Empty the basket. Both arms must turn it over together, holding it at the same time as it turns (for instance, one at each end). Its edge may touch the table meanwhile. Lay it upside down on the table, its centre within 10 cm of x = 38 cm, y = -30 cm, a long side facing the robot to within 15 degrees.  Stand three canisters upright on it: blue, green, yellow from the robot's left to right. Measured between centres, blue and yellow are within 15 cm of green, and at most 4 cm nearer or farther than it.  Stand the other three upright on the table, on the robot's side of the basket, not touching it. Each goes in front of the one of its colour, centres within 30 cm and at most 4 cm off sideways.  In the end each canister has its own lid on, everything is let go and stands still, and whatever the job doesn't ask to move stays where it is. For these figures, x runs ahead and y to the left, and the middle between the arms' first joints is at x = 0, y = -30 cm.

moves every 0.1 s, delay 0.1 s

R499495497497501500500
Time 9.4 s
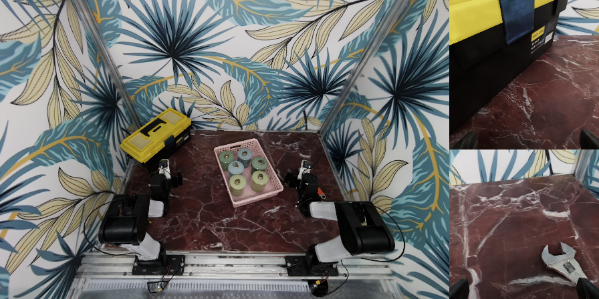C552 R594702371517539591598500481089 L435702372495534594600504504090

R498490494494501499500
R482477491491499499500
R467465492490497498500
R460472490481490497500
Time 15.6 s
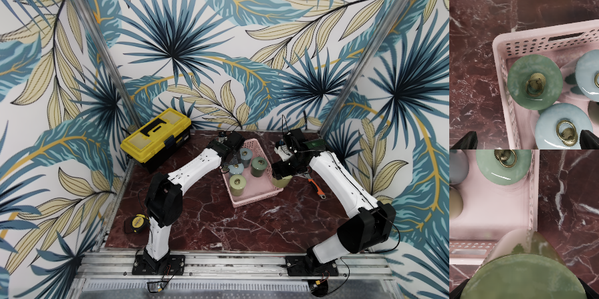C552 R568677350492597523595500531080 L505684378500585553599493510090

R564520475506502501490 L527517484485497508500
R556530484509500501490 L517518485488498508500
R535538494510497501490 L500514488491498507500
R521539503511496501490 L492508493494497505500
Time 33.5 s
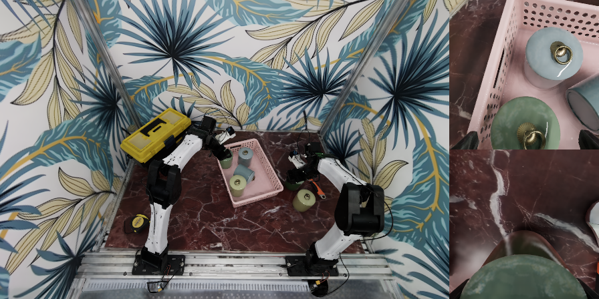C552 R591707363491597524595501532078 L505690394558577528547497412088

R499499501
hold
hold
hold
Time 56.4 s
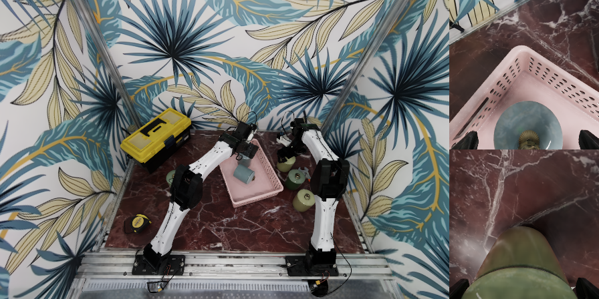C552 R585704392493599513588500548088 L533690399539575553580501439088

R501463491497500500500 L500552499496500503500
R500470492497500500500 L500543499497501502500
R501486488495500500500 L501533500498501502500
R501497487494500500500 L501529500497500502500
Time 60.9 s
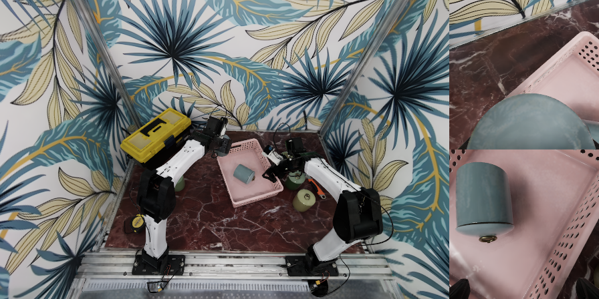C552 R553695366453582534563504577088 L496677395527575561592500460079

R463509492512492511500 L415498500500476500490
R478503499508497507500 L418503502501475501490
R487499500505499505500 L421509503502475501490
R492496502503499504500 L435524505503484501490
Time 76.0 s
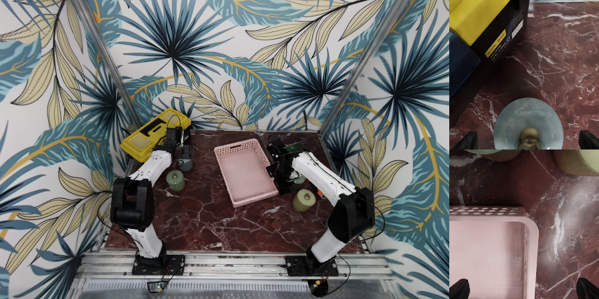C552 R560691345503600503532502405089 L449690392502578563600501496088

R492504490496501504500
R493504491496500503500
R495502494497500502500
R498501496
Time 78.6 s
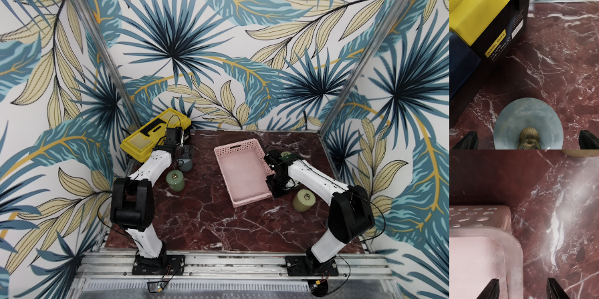C552 R558703340500600498531499405038 L449690392502578563600501496089

R500503504
R500502504
R500502503
R500501503
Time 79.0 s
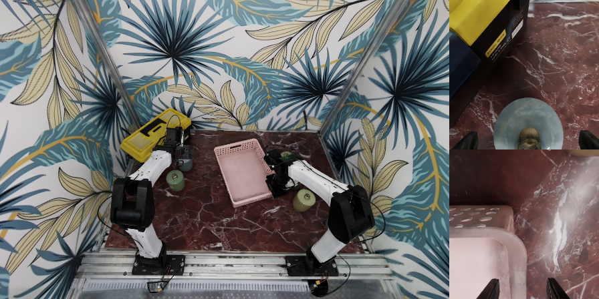C552 R558704341499600499531500405038 L449690392502578563600501496089

R501501502
hold
hold
hold
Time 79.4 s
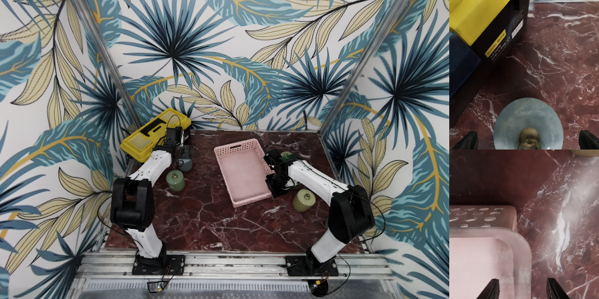C552 R558704341499600500531501405038 L449690392502578563600501496089

hold
R501501500499500500492 L500500500500500500492
R501501499499500500492 L500500500500500500492
R500501499499500500483 L500500500500500500483
R500501499499500500483 L500500500500500500483
R500501499499500500484 L500500500500500500486
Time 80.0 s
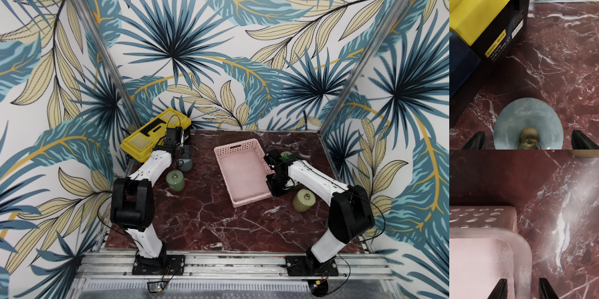C552 R558704341499600501531501405021 L449690392502578563600501496072

R500501500499500500488 L500500500500500500494
R500501499499500500491
R500501499499500500495
R500501499499500500495
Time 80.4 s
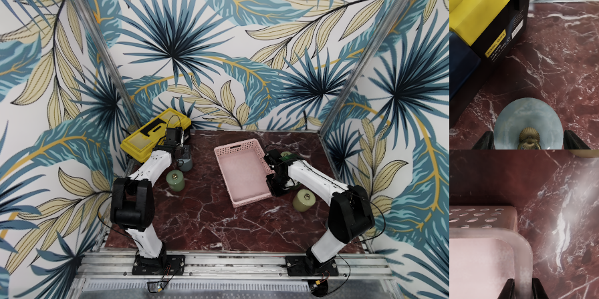C552 R558704342499600501531501405012 L449690392502578563600501496062

R500501499499500500495
R500500501499496500490
R499500504500493500490
R499499508500488500490
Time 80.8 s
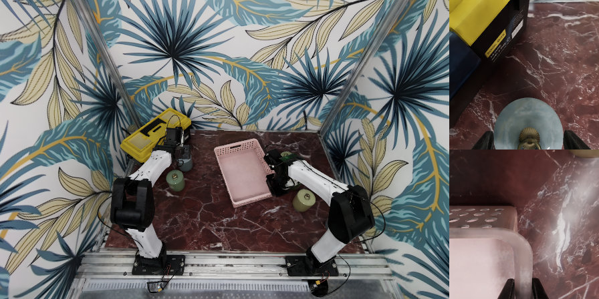C552 R558704342499600501531501405012 L449690392502578563600501496062

R499499510501484501490
R499499513500478501490
R499499514500475500490
R498499517500471500490
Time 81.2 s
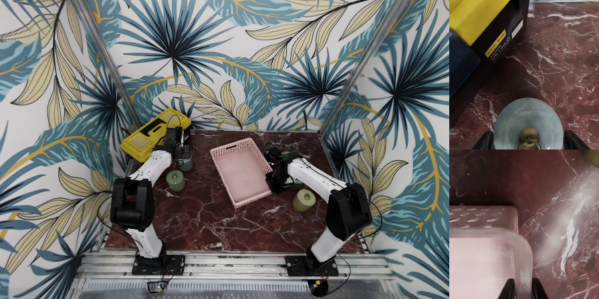C552 R558704345499600502541502409012 L449690392502578563600501496062

R499499517499468500490
R499499517499466500490
R499499518498464500490
R500499517498463499490
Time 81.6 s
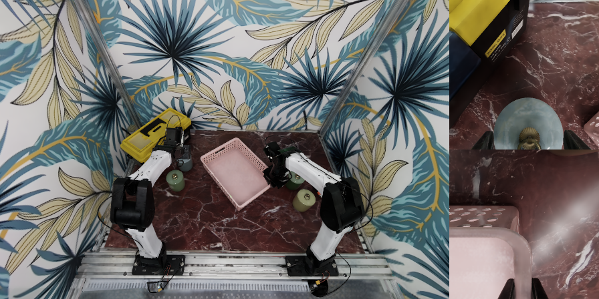C552 R557704352498600503563504422012 L449690392502578563600501496062

R500499517498462499490
R501499516497462499490
R501499516497462498490
R502499515498463498490 L505490497500499500500
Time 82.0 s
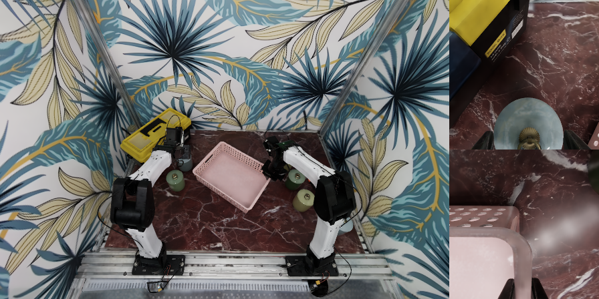C552 R557704360496600503584504445012 L449690392502578563600501496062

R502500513498464498490 L509480494501498500500
R503500512498467498490 L529481482507498500500
R503500513498469498490 L546480471514497500500
R504500511498473497490 L554489463517497500500
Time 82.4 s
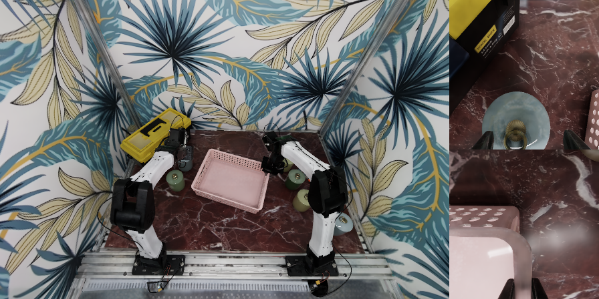C552 R556704366496600502596505472011 L456690388503578563600501494062

R504501510498475496490 L552497465517495499500
R504501507498480496490 L535499479514494499500
R504502505498483496490 L523498487512493499500
R505502502498487496490 L507490499510492499500
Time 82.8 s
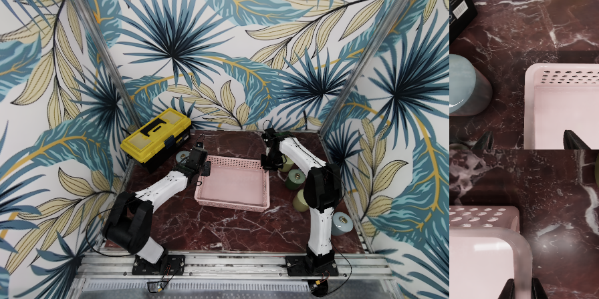C552 R556704370496600501599504491011 L475693373506572569599502489062

R506502499499491496490 L499486504509493499500
R507502498499493496490 L494485507507494499500
R507502497499494496490 L494487506506495499500
R507502497499495496490 L494489504505496500500
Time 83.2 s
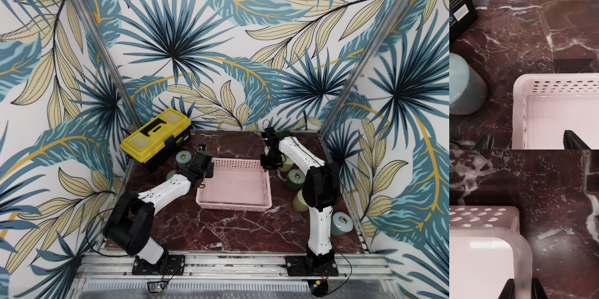C552 R556704371496600501600505496011 L477693373504568573600502492062

R506502497499495496490 L495490503504496500500
R506502497499496496490 L496492502503497500500
R506502498499497496490 L497495501
R506502498499498496490 L499498501
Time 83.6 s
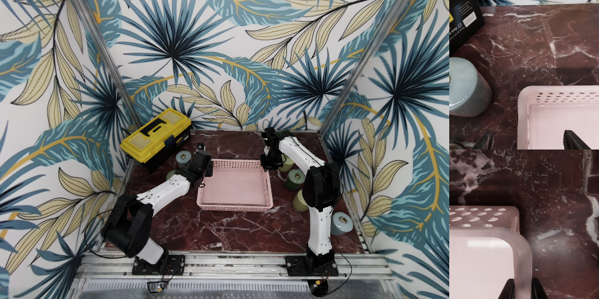C552 R556704371496600500600504499011 L476691374502566575600502495062

R506502498499499496490
R506502498499499496490
R506502498499499496490
R506502498499499496490
R506502498499500497490
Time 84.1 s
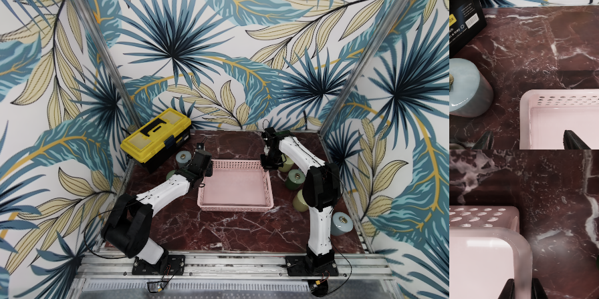C552 R556704371496600500600504500011 L476690374502566576600502496062

R506502498499500497490
R505502498499500497490
R504502498499500497490
R505502498499500497490
R505501498499500497490
R504501498
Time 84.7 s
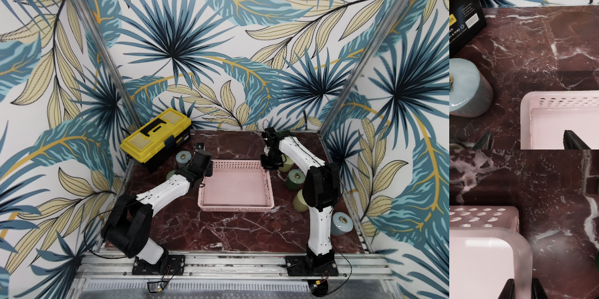C552 R556704371496600500600504500012 L476690374502566576600502496062

R504501498
R503501499
R503501499
R502501499
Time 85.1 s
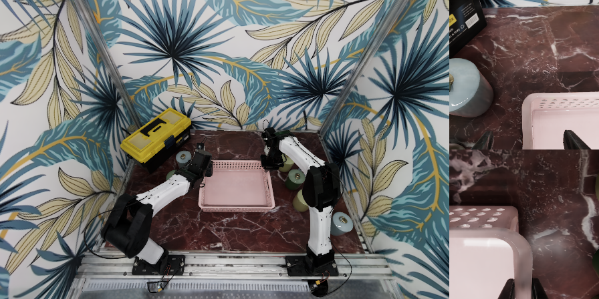C552 R557704371497600500600503501012 L476690374502566576600502496062

R502501499
hold
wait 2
L499505496494501500492
L499509493488501501492
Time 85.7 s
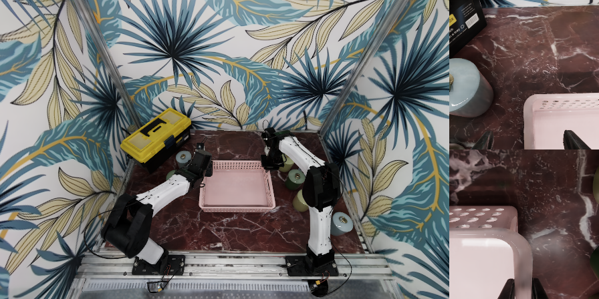C552 R557704371499600500600501501012 L476690374502566575600502496060

L498511490479500501483
L497516488472500501483
L496520485466500501489
L494524480462500502500
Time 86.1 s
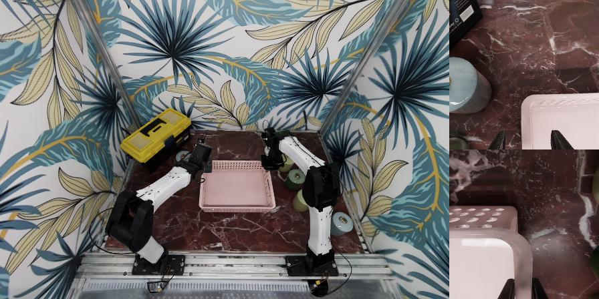C552 R557704371499600500600501501012 L477688375502575566600501496039

L494525477461500502500
L494524474460500502500
L494523472459499502500
L493521471459499502500
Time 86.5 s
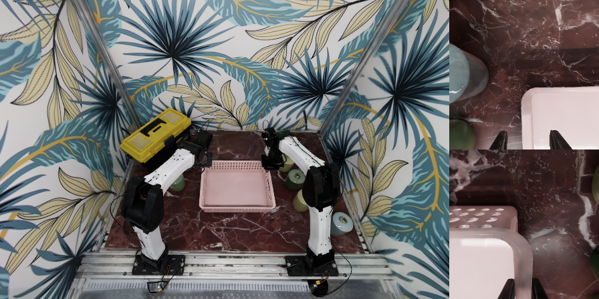C552 R557704371499600500600501501012 L477690376502591541600500496038

L494519474460499502500
L494518476462499502500
L495525480471500502500
L496532481479500501500
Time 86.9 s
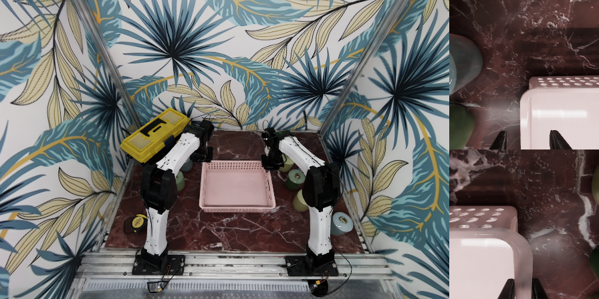C552 R557704371499600500600501501012 L477693378502599515600498498038

L494532477484501502500
L495529481488501502500
L495525483490501502500
L496519487492500502500
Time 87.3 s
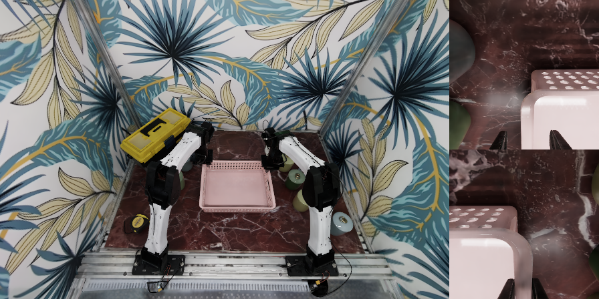C552 R557704370499600500600501501012 L477699375501600505600499498038

L496515489493500501500
L497513490494500501500
L496514489493500501500
L496513489493500502500
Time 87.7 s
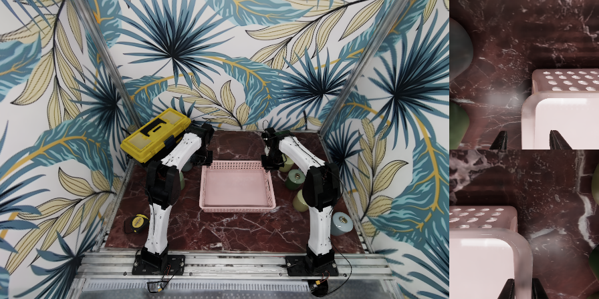C552 R557704370499600500600501501012 L477700375501600504600499498038

L496511491494500501500
L497508492495501501500
L497506493496501501500
L499502495
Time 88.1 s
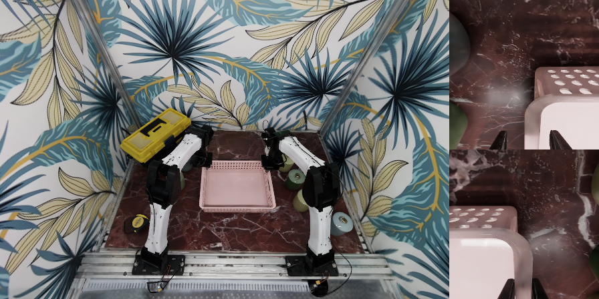C552 R557704370499600500600501501012 L476702373501600501600499498038

L500501497
hold
hold
hold
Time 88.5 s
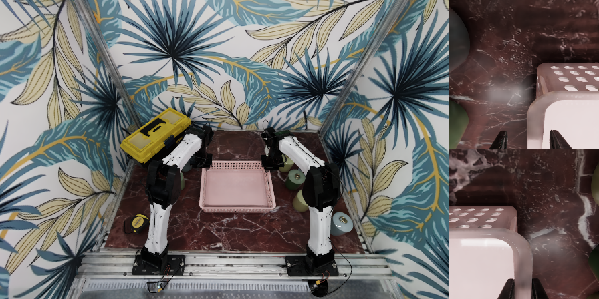C552 R558704370499600500600501501012 L475703372500600499600500498038

R498501500500502501505 L500500500500500500495
L500500500500500500495
L501500500500500500491
R496501501 L501500500500500500491
R495501501500502503500 L500500500500500500491
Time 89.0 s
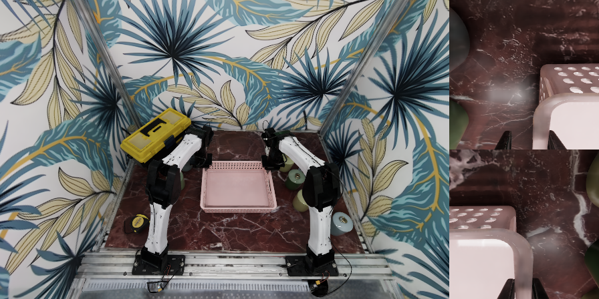C552 R559704370501600499600499501012 L476703372500600499600499498029

R495501501500502503500 L500500500500500501491
R494501501500502503500 L498500501500500501491
R494501501500502503500 L497500500500500502491
R495501501500502503500 L495500500500499502492
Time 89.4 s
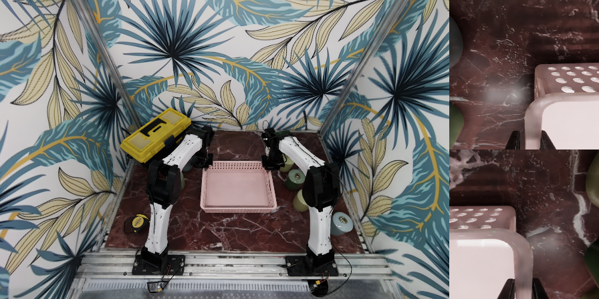C552 R559704370502600499600498501012 L477703372502600499600498497016

R495501502500502504500 L494500501500499503493
R495501501500502504500 L493500501500499503494
R494501501500502504500 L493500501500499503495
R493501501500501504500 L493500500500499503495
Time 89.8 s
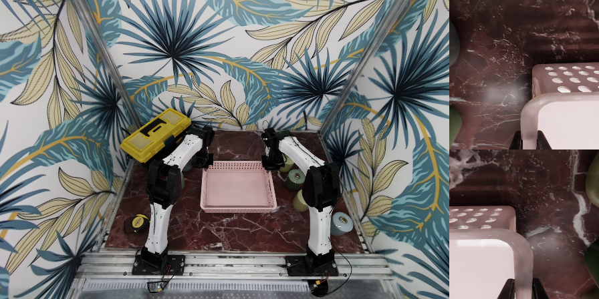C552 R559704370502600499600498501012 L478703372503600499600497497012

R494490500501502503500 L493488500501499503505
R494478500502502503500 L492477499502499503500
R495465501506502503500 L493463501505499503500
R495452504510502504500 L493451504510500503500
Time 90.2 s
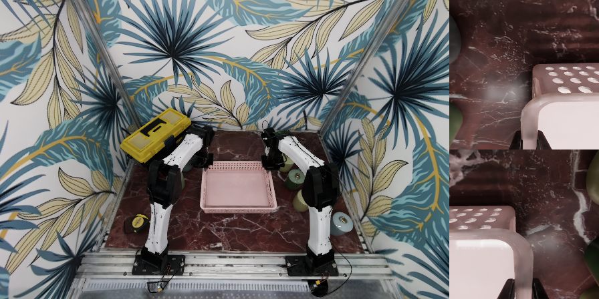C552 R558703370502600498600498502013 L477702371502600498600498498012

R496438509519502504500 L494438509519500502500
R497424512527502504500 L497427512527500501500
R497413518537502505500 L497414516538500501500
R497409523545502505500 L497409522546500501500
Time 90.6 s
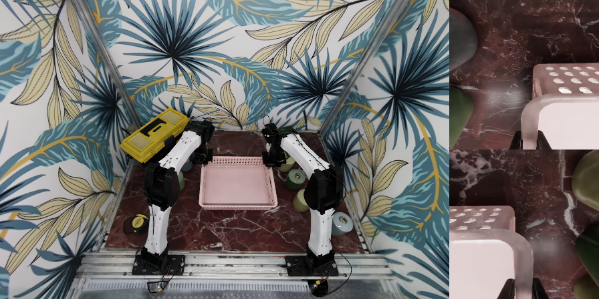C552 R558692370503600508600497501013 L477691372501600508600499498012

R496417529550501506500 L497417528551500502500
R495424535553501506500 L498425536553500501500
R496431543557500506500 L500433542557500501500
R495430549561499507500 L500433548561500501500
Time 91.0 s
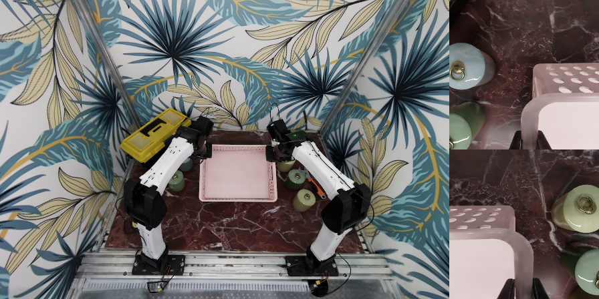C552 R558676373504590544600496499013 L477674375502590544600499497012

R495430551565498506500 L500433550565499500500
R495426552569498506500 L499428552569499500500
R495423550571497506500 L498426550571499500500
R496420547573497506500 L498422546574498499500
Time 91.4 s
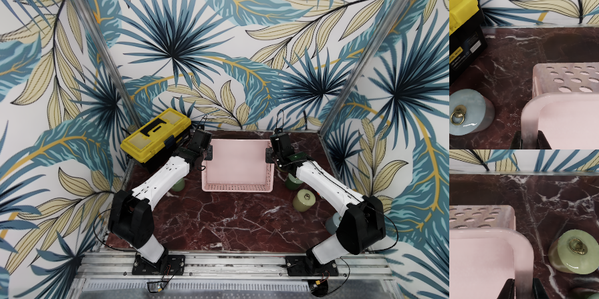C552 R559674382505564577600496497013 L478672383504565576600500495012

R496423541575496506505 L497428541574498499500
R497429535576495505500 L496435535575498498500
R496437532574494505500 L495443531573498498500
R496444527572494504500 L495450526572498498500
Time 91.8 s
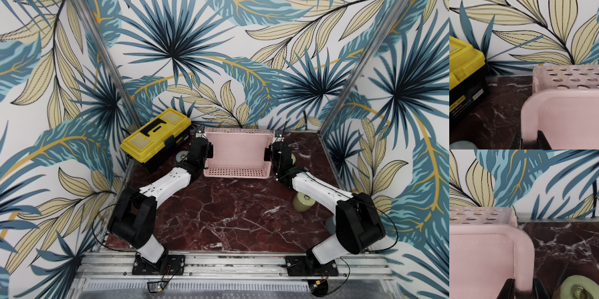C552 R559672391507532594600495494013 L478669393505532595600502494012

R496453520567493503500 L495459518566498498500
R496460512561492503500 L495466510560498498500
R495468504552491502500 L494474502551499498500
R494475498542491502500 L494480495542499499500
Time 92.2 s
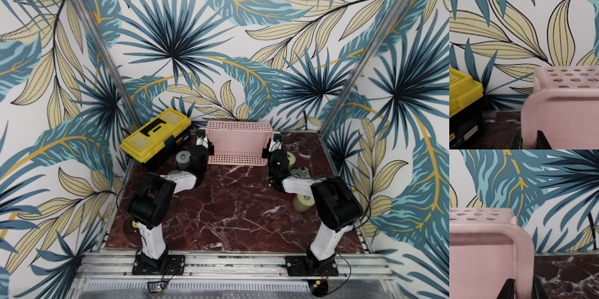C552 R560673400509500600599496491013 L479671402504500600600502496012

R494483491529490501500 L494489488528500500500
R494489489516490500500 L494497484514500500500
R494489491509490500500 L494498487506500500500
R494490494506490500500 L494498491504499500500
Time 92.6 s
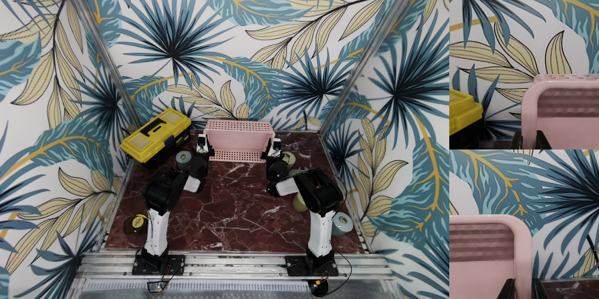C552 R560672399509477597600499491013 L479670402504477597600502496012

R494490496505491500500 L495498493503499501500
R494491497505491500500 L495498494503499501500
R494490497505491500500 L495498494503499501500
R494490498505491500500 L495498494503499501500
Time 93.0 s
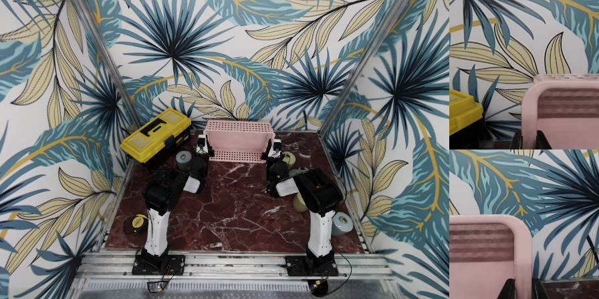C552 R560672399509477597600499491013 L479670401505476597600502496012

R494490498505491500500 L495498495
R495490498505491500500 L495498497
R495491499504492500500 L496498498
R495492499504492500500 L496498498
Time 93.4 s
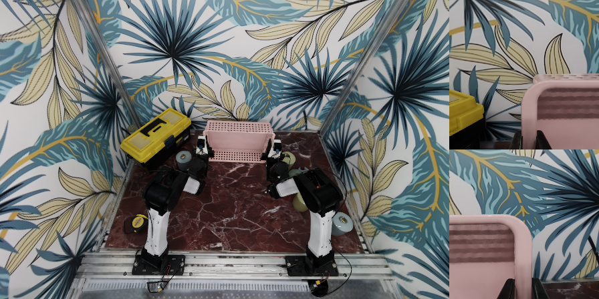C552 R560672398507476597600499492013 L479670400505475597600502496012

R495492499503493500500 L496498499
R495491500503493500500 L495498499
R495491500503493500500 L496498499
R495491500503493500500 L496498499
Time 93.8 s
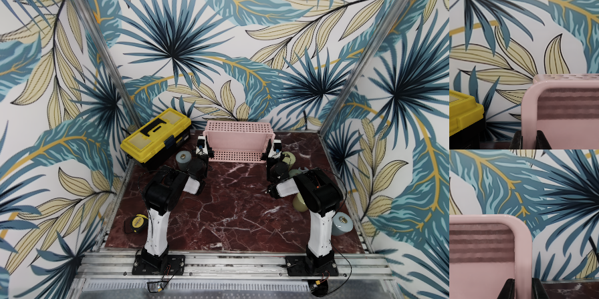C552 R560672398507476597600499493013 L479670400505475597600502495012

R495496498502493500508 L496503497499499500508
R495501496500494500500 L496508496498499500500
R495506488498494501500 L496513488496499500500
R495510482496495501500 L496518482493498500500
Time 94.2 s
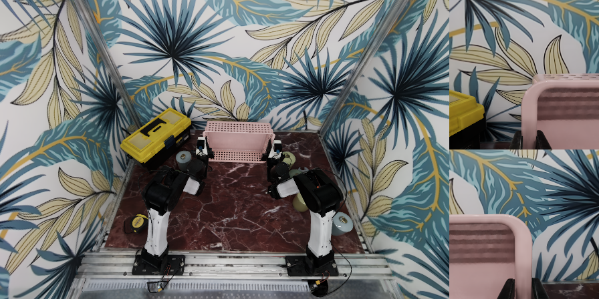C552 R559672398505475597600499494013 L479670399505474596600502495012

R495515473493496501500 L496522473490498501500
R496518468491497500500 L495525469487497501500
R496519460489497500500 L496527463485497501500
R496519456488498501500 L495528459484496501500
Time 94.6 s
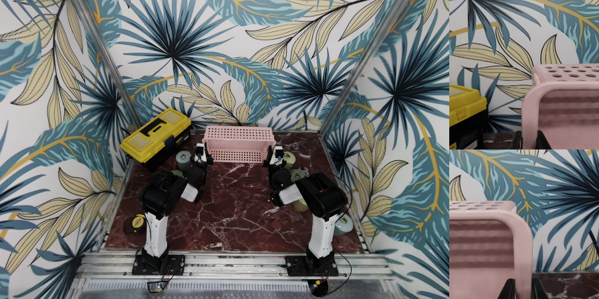C552 R559675389503480598600499497012 L478672389507476597600502494012

R496518453489498501500 L495528455484496500500
R496514452490499502500 L496526454485496500500
R496510451492499502500 L496523453486497500500
R497506450495499503500 L496520452488497499500
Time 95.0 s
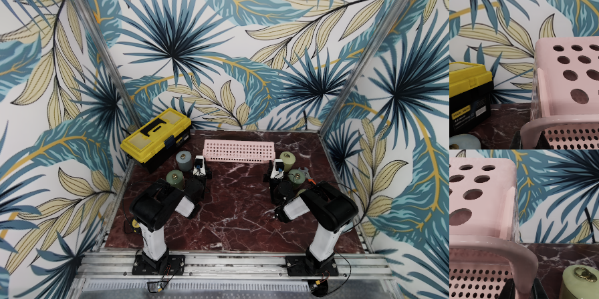C552 R559684373502495600600496498012 L477680374507490599600504494012

R497500455498499505500 L497513456492497498500
R497494460501500507500 L496507460496496497500
R496489468504500509500 L495503468498496496500
R496488472505500510500 L494501472499495495500
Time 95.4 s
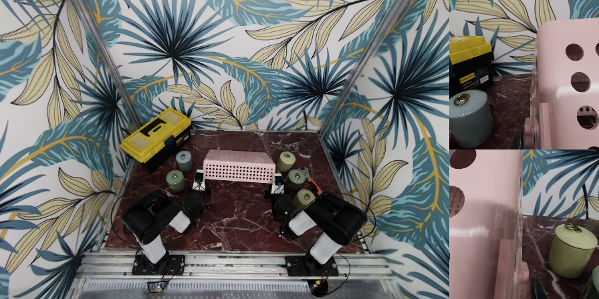C552 R559692357502507600600490499012 L477688359508503600599507492012

R496486483506500510500 L495499483500495495500
R496485491506499509500 L495497491501495495500
R495483497506499509500 L495495497501496495500
R495483498506498509500 L494495498501496495500
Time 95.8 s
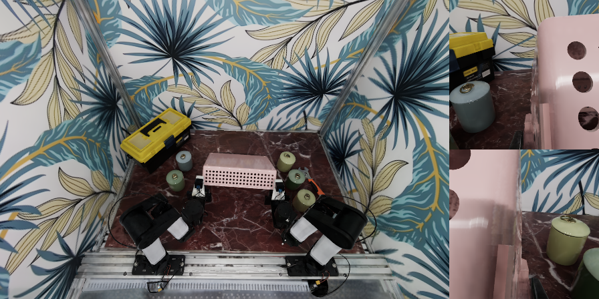C552 R559693352503507600600491498012 L477689354507504600599507493012

R495483499506498509500 L494495498501496495500
R495483499506498509500 L495495499501496495500
R495483499506498508500 L495495499501496496500
R495483499506498508500 L495495499501497496500
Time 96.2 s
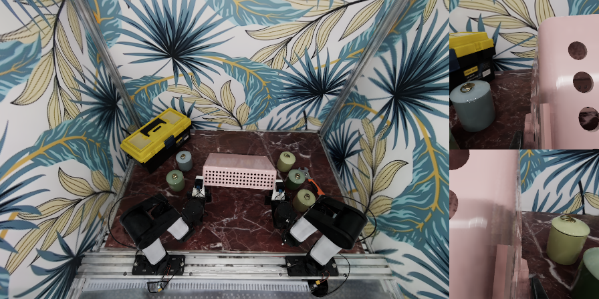C552 R559693352503507600600492498012 L477689353507504600600506493012

R496484500506499508500 L495495500501497496500
R496484501506499507500 L495495500501497497500
R497486501505499506500 L496495501501497497500
R497486501505499506500 L497496501501497498500
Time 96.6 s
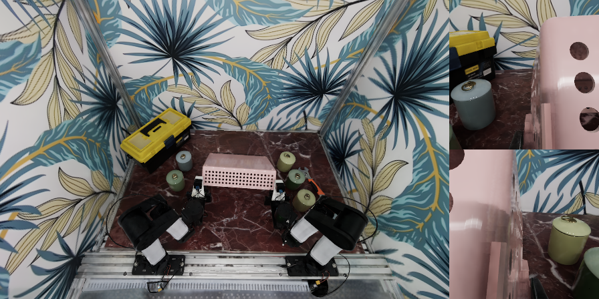C552 R558693351502507600600493498012 L477689353506504600600505494012

R497488501504499505500 L497496501502498498500
R497490501504499505500 L497496502
R497490501504499505500 L497496502
R497490501504499505500 L497496502
